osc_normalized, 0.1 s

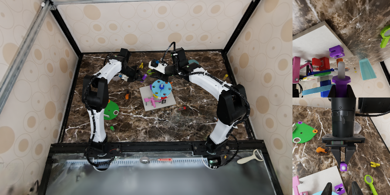R 379 12 215, 25 82 -52, 96 -16 21, 30. L 416 79 112, 4 -65 -76, 97 -17 20, 14. Camera -150 43 923, 47 1 -88, -2 -100 -2

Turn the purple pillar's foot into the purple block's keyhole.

[0.000, 0.000, 0.000, 0.000, 0.000, 0.000, 0.35, -0.001, -0.001, 0.004, 0.000, -0.004, 0.002, 1.00]
